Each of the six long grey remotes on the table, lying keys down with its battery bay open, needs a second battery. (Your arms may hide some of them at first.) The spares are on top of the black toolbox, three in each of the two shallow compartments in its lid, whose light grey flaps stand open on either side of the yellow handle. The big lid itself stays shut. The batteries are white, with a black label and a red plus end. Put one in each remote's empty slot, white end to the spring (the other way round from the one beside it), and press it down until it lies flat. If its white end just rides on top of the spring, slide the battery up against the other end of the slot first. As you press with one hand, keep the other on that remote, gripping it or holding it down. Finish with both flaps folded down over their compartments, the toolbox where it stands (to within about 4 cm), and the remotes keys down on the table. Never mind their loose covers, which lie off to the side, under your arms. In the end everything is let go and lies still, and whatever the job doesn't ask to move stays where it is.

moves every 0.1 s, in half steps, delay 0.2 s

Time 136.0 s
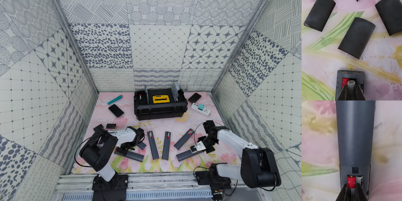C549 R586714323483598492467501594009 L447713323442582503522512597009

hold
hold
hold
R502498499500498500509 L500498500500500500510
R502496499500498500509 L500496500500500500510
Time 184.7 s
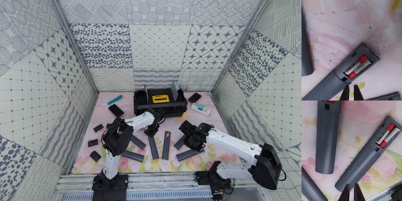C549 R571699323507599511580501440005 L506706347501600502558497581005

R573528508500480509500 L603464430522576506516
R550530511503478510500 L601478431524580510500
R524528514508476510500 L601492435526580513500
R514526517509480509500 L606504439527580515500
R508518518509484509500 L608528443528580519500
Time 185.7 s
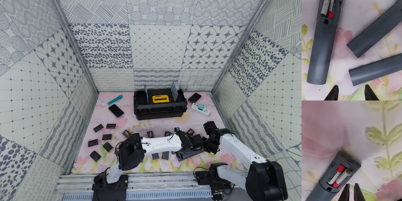C549 R592710322501600506582502443005 L549698317509596527600492495034

R497496511506496503500 L530558500514522508500
R496496509506496503500 L519558506509514509500
R496496509506496503500 L515554506507510505500
R497496506505498502500 L510554501506508506500
R498496505 L504550500504508507500
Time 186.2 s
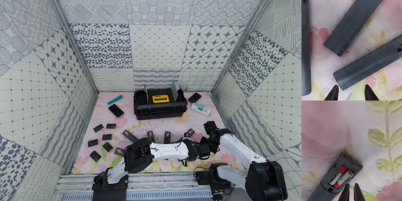C549 R591710323500600507583504444005 L555703315512594532598494481034

L502550499503506510500
L498550496501506511500
L498548496501506511500
L498546496501506511500
L498544496503506510500
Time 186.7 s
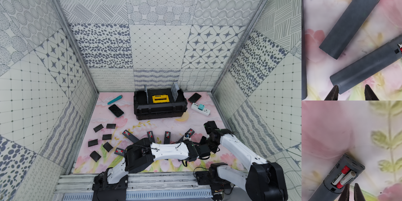C549 R591710324500600508583505445005 L556704315513594533598494480034

L496540497502504508500
L496526497
L500508500
hold
hold
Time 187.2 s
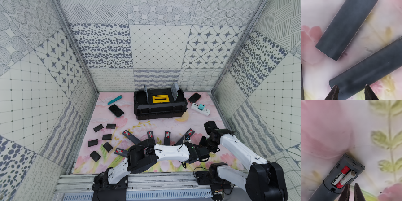C549 R591710324500600508583505445005 L556710315509594533597498477034

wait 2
R501506502 L496508497499500503500
R501512506497500499500 L494518497498500505500
R501520506493500499500 L494528497498500508500
R501526502487500498500 L494538497498500508500
R501528502487500498500 L494534497498500508500
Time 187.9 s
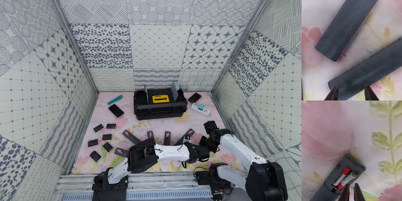C549 R591710324500600508583505445005 L556711315509594534597499477034

R501526502490500499500 L497524495
R493520499491500505500 L498514496
R484516495491500509500 L498512496
R481514494492500511500 L496512497
R483512494492500511500 L496512497
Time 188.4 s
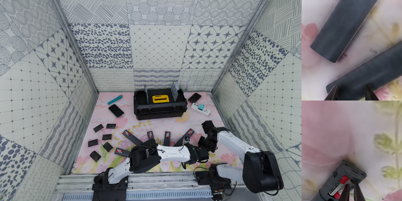C549 R591714324500600501583501444005 L556714315507594533597501477034

R486518492493500508500 L496512497
R487526489493500508500 L496512497
R488534486495500507500 L496512497
R489542483495500507500 L496512497
R486542483495500507500 L496512497
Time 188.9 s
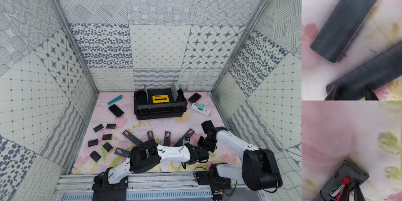C549 R590715324499600500583501444005 L556714315507594534597501477034

R484542484493500508500 L496510497
R484522488493500508500 L496510497
R484506491493500508500 L496510497
R483496494492500507500 L496510497
R482496492492500507500 L496510497
R484490491492500507500 L496510497
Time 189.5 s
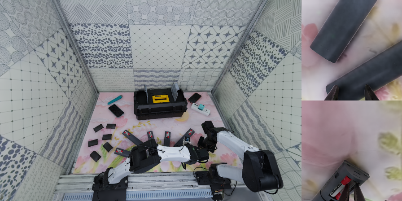C549 R590715324498600501583502444005 L556714315507594534597501477034

R488484491495500507500 L496510497
R492478493496500505500 L496510497
R495474496 L496510497
R498474496 L496510497
R502474495 L496510497
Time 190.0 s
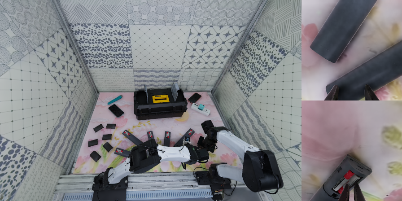C549 R589713324496600500583503444005 L556714315507594534597501477034

R503476494 L496510497
R502480495 L496510497
R500488496 L496510497
R500492496 L496510497
R499492498 L496510497
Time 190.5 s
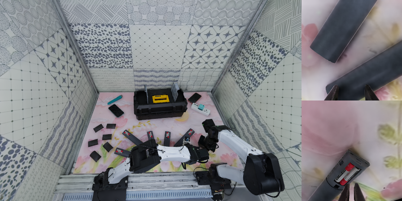C549 R589710323496600500583503444005 L556714315507594534597501477034

R499492498 L496510497
R499492498 L496510497
R500494500 L496510497
L496510497
L496510497
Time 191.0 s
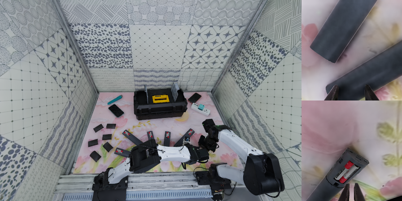C549 R589709323496600499583503445005 L556714315507594534597501477034

L496510497
L496510497
L496510497
R497478520500498500500 L496492500
R495456537502496499500 L495472503
R492454564504494498500 L491448505496498500500
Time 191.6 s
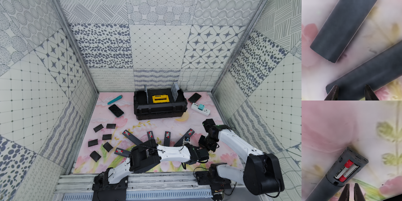C549 R589708323495600498583503445005 L556714315507594534597501477034

R491468571501490497500 L486426508496496500500
R493488558498490496500 L490414510495496498500
R492500559497490495500 L491416537491486491495
R488504566500490496500 L488422566485476490495
R487506571502488495500 L483434585483470489500
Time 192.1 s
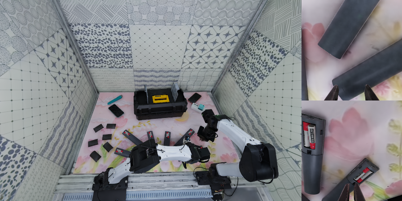C549 R587700338495600502585505448005 L555709314503595531597505477033

R483514573503488494500 L486454586484468491500
R482518567505488493500 L488484569483472494500
R482522562505490493500 L489504547483476498500
R486522553505490493500 L492502536483480498500
R490518540504492495500 L497488524488484495500
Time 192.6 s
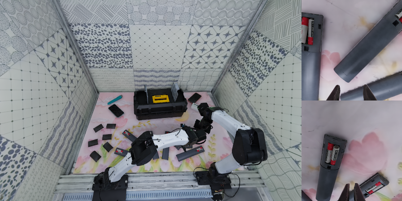C549 R584702351496600501588504452005 L552706332501597524600500495030

R490522528504494495500 L500482516493488492500
R491526521504494495500 L501484511496492493500
R491528516503494494500 L504488507496494493500
R490530515502494495500 L505492509498494492500
R492532511502494495500 L508494510498494492500
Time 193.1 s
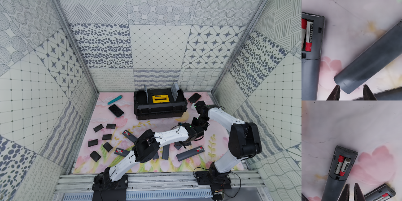C549 R583704356497600503589504455005 L552709334499598519600501500030

R492532511502494495500 L507494512500494491500
R494532510502494495500 L505498513499494494500
R494530506500496496500 L504496511499494494500
R496528500499496494500 L501492511499494494500
R498524496497496495500 L501484511499494494500
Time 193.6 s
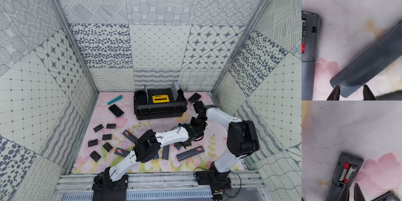C549 R581706358497600505590505457005 L553712334499598519600501500030

R497522495497498495500 L501480511501494493500
R499522494497498495500 L501480511499494494500
R499522494497498495500 L500480512499494494500
R501520493 L500480509499494494500
R502512495 L501480506502496495500
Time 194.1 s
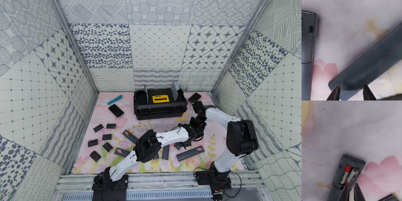C549 R581708358498600505591504458005 L553712335500598518600500501030

R502504499 L504480503
L504480500
L504480500
L504482500
L504482500
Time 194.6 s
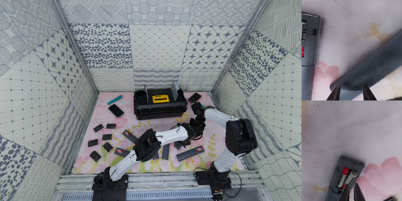C549 R581709358500600505591502458005 L553712335500598518600499503030

L504482500
L503486501
L503492501
hold
hold
hold
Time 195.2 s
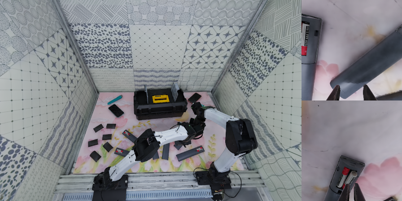C549 R581709358500600505591502458005 L553709336502598519600497504030

hold
R503506501499500498500 L499514498497500504500
R505512504500500496500 L500526496
R505520504497500495500 L500538496496500505500
R505524504 L497552495495500507500
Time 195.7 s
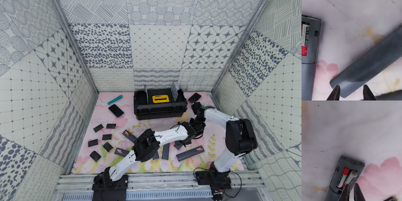C549 R581710358500600504591502458005 L554708336503598519600497504030

R505526504496500497500 L497554495493500508500
R503524505496500497500 L496558493493500508500
R497520499495500503500 L496558493493500508500
R490516494492500507500 L496552493495500507500
R488516491490500508500 L496548493495500507500
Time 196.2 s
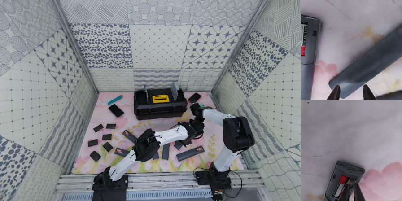C549 R582714358502600501591499458005 L554710336502598518600497504030

R487518489489500509500 L496548493495500507500
R487532484491500509500 L494548494495500507500
R488550479491500509500 L494548494495500507500
R492556477495500507500 L494544494495500507500
R493572472492500507500 L493530495495500507500
